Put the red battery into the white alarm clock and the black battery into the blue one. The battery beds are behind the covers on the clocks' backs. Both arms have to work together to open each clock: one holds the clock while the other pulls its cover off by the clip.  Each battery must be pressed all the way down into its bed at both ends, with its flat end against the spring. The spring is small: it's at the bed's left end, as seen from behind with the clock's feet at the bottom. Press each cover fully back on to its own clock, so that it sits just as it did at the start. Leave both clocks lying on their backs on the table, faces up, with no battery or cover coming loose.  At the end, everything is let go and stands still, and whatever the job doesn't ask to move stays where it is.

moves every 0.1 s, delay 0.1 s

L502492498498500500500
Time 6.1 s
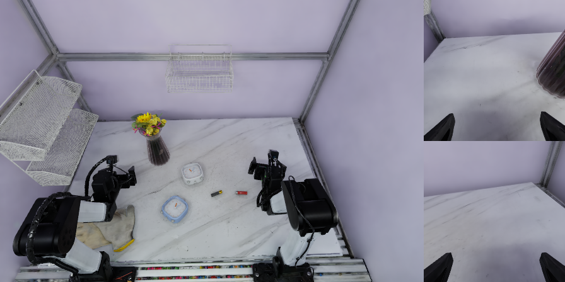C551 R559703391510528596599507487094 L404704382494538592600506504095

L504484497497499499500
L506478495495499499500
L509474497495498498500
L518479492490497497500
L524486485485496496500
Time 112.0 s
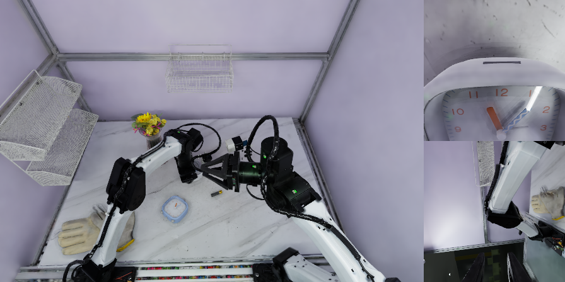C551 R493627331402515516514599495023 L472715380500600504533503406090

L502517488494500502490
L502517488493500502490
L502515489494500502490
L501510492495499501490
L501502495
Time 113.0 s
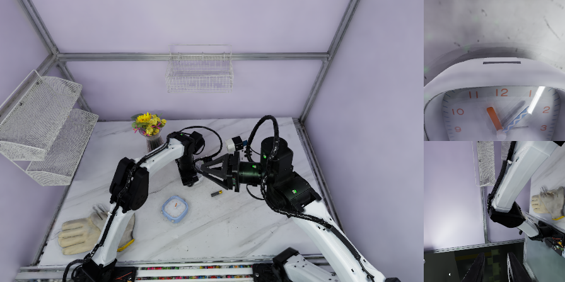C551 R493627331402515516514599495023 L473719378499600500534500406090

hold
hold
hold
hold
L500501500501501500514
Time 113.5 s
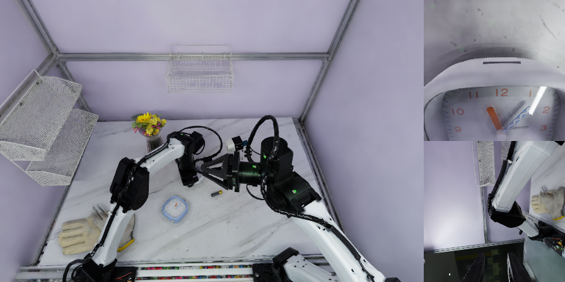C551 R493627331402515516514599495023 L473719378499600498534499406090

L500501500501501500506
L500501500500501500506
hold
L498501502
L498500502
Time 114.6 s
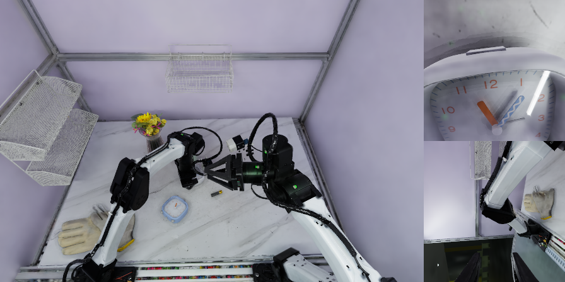C551 R495632331402519507520598507034 L471718375496600494532496405094

R488521492518477494508 L482447499505492494500
R487519491519476494506 L481449497505485491500
R487520490519476494509 L477455492505480489500
R488520490519476494506 L476462490504476488500
R488521490518476494508 L478469489504474487500
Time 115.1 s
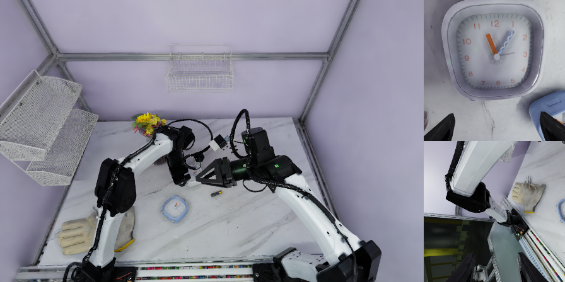C551 R490642331406530487524591533046 L464707371502600494543494410094

R489522490517477494506 L481472491505474486500
R489523491516477494509 L482474492505473486500
R490524492516478493506 L482473493506473486500
R490524493516478492508 L482474494506473486500
R490525494516479492505 L481475493506473486500
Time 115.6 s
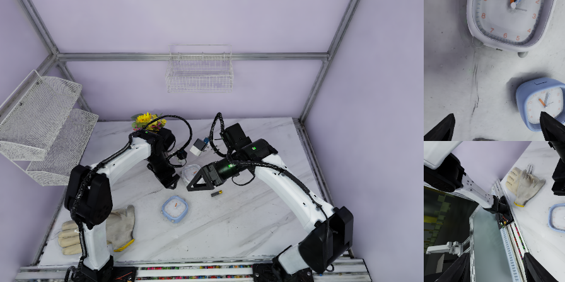C551 R483650330414542469518579559059 L454702364514599495567487427094

R491525494516479491508 L481476492506473486500
R491526494515479491506 L481476492506474486500
R491526495515479491509 L481477492506474486500
R492527495515479490506 L481477492506474486500
R492527496514479490508 L481479492506474486500
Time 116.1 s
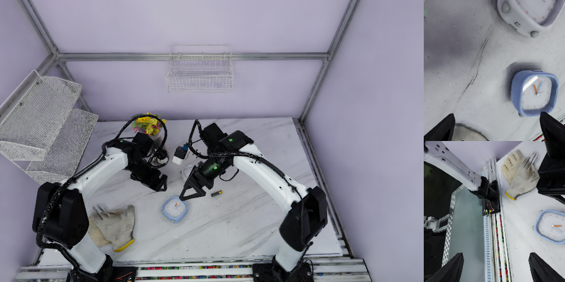C551 R477659329428557460505561579071 L444698356527596502585478452094

R492527496514480489506 L481479492506474487500
R493527496514480489508 L480480491505474487500
R494528496514480489506 L480480491505474487500
R494528497513480489508 L479481491505474487500
R494529497513480488506 L479481490505475487500
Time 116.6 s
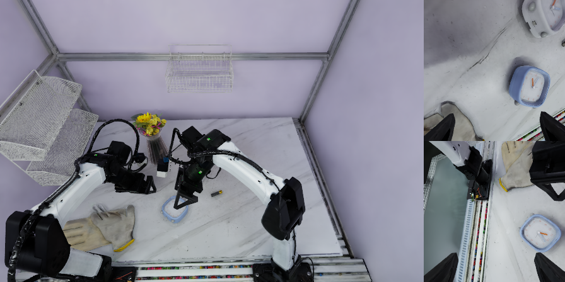C551 R471667329444572459488542590084 L435694350536592513592466481094

R494529497513480488508 L479481490505475488500
R495529497513480487506 L479482489505475488500
R496529497513480487500 L479482489505476488500
R497529498514480487500 L478483488504476488500
R498530498514480487500 L478483487504476488500
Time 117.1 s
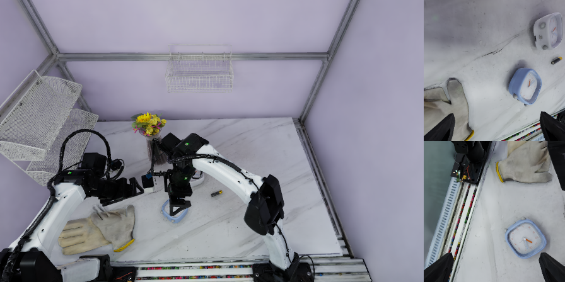C551 R464676329460585465468523592093 L426691343541587527589455510094

R498530498514480487500 L479485485503476488500
R498530499514481486500 L479486483502477488500
R498531500514481486500 L479486483502477488500
R499531500514481486500 L480486482502477489500
R500531500514480486500 L481486481502478489500
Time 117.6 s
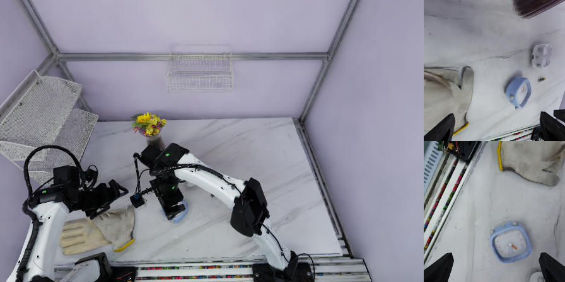C551 R459685329476594478447507585093 L415687337541581541574444536094

R500531501514480486500 L482485481502478489500
R499531502515480486500 L481485481502478489500
R500532503515480486500 L483485481501479488500
R501532504515481487500 L484484481502480489500
R504525504511486490500 L492486487503488493500
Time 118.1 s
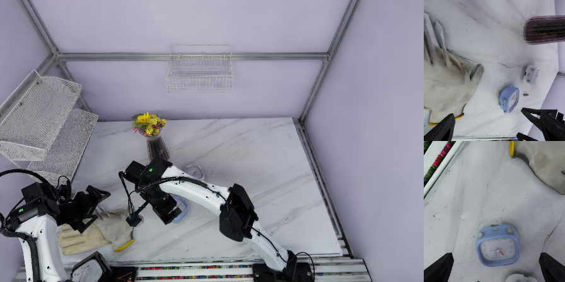C551 R455695328490599494428497569093 L406683330536576553549436559094

R506525504506491491500 L494482490504490495500
R509526503502495492500 L494478493505491497500
R509525502501497493500 L491477493505489497500
R510523499499498493500 L494480496505492499500
R509516499499499494500 L498482497504495499500
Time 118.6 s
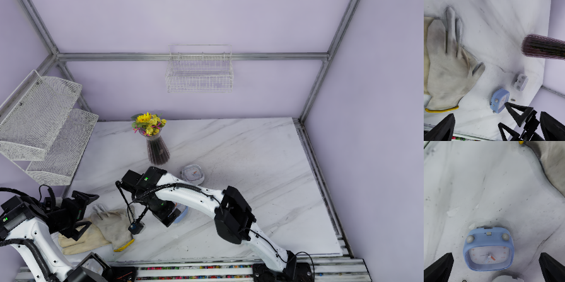C551 R454701330494600503421494561093 L401680326533574559531432567094

R507509498498500495500 L499482499504496500500
R509508497498500494500 L497481499505495501500
R510508496497500494500 L496481499504495501500
R510508496497500494500 L496482499504494501500
R510508496497500494500 L497481500504495501500
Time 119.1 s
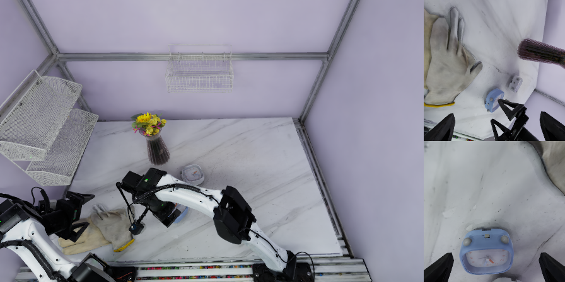C551 R453702330494600504421493561093 L400677325532572561524431569094

R509507496498500494500 L498485500504496501500
R507506497498500495500 L499487501504497501500
R504504499 L500489501504498502500
L499490501504498503500
R498497501 L499490501503498503500
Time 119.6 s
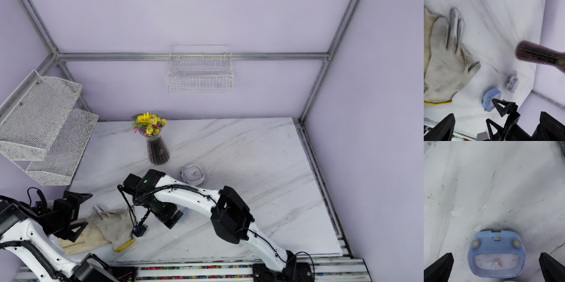C551 R456705329500600501421500561093 L400675324531572562522431569094

R497496501 L498490501503498503500
R497497501 L499491502503499502500
L499494501503499502500
L500498500
hold
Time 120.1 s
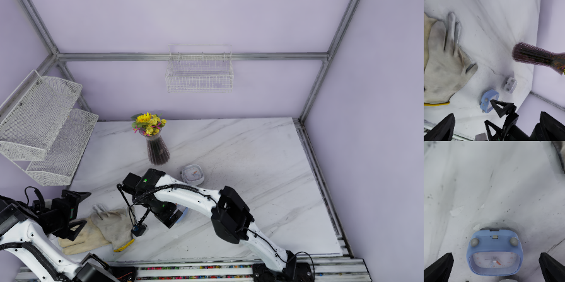C551 R456704329499600501421498561093 L400673325529571565522429567094

hold
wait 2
R502508502498500500500
R504515503496500500500
R505523504496500500500
R505529504496500500500
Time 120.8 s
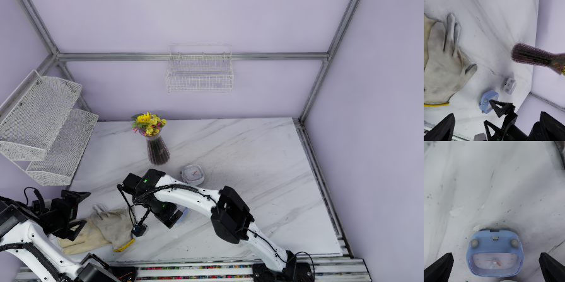C551 R456705329500600501420499561093 L400672325529570565522429567094

R504528508497501501500
R502524509498501503500
R501520509498500503500
R500514505498500503500
R499510505499500503500
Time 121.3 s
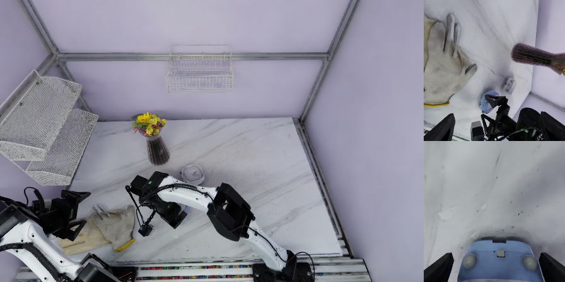C551 R459714332502600499421502561093 L400672325529570565522429567094

R501510503498500503500
R503511504
R504510505
R502509506
R502509505
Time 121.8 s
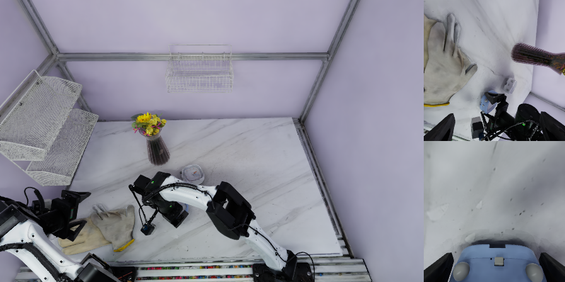C551 R460718334501600499421502561093 L400673325529570565522429567094

R501506503
R501504501
R501503500
R501503499
R501502499
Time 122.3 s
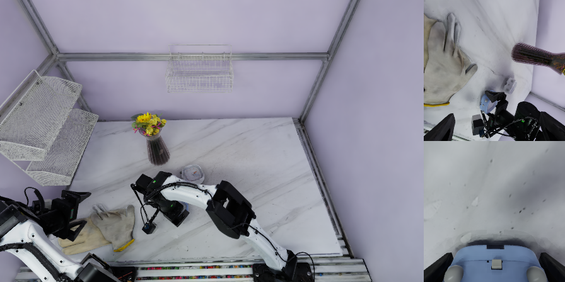C551 R460719335501600499421501561093 L400673325529570565522429567094

R501502499
hold
hold
R499497500
R499496500
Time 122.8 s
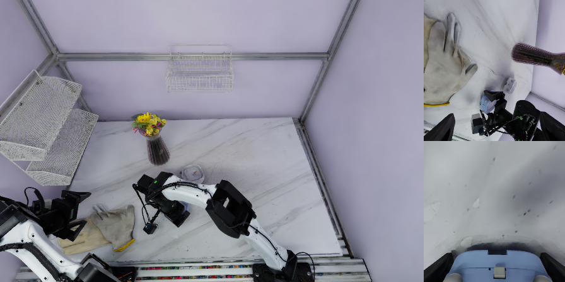C551 R461721334500600497421502561093 L400673325529570565522429567094

R499496500
R499496500
R500496500
R500496500501500500460
R500496500501500500460
R500496500501500500460
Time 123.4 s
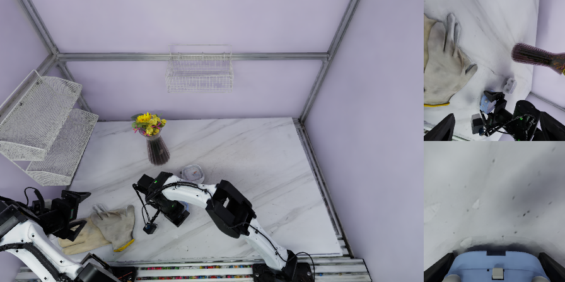C551 R461721334500600497421502561089 L400673325529570565522429567094

R500497501501500500460
R500497501501500500460
R500497501
R500497501
R500497501
R500497502
R500497502
R500497501
R500498501
R499498501
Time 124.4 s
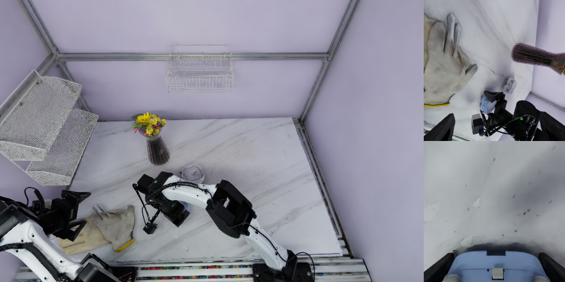C551 R461720335500600497421502561089 L400673325529570565522429567094

R499498501
hold
hold
hold
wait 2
R500493500
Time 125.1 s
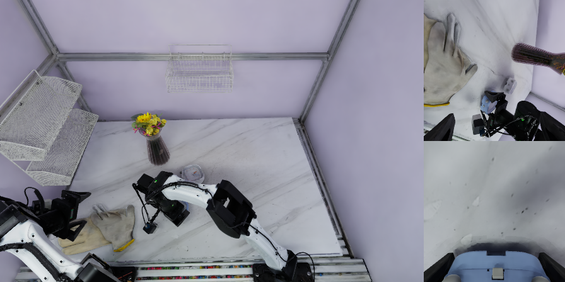C551 R461720335500600498421501561089 L400673325529570565522429567094

R500486500
R500479500
R501476500
R505475498497502505490
R509475496493505510490
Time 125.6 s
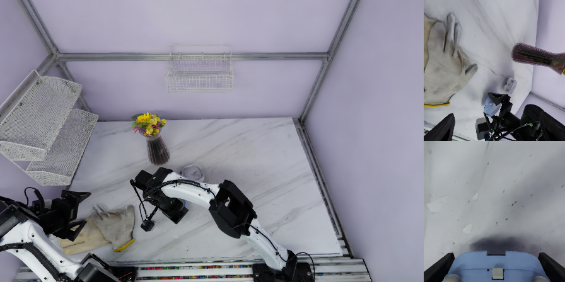C551 R460713335498600498421499561089 L400673325529570565522429567094

R513475492490506516490
R512477492488507520490
R509479490487508523490
R504480488487507525490
R503480487486507526490
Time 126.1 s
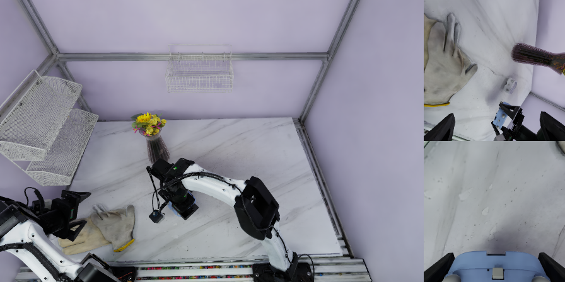C551 R468701334480597491427491568089 L400673325529570565522429567094

R502479487486507527490
R502478487485508527490
R503477487485508528490
R503476487485507528490
R504475487485507528490
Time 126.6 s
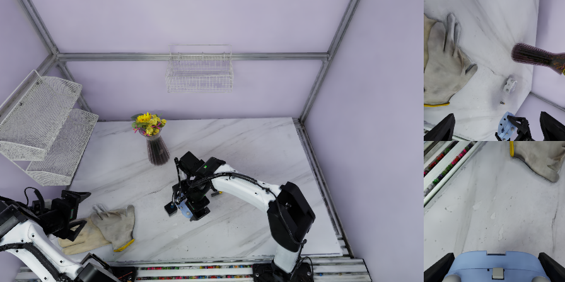C551 R476692330452586482440483578089 L400673325529570565522429567094

R502476488486506527490 L511490500500505500490
R501477488487505525490 L523480499500509499490
R499480489488503522490 L529473498500511499494
R499481490489503522490 L536470497501513499486
R501481491489503522490 L540473495500514498486
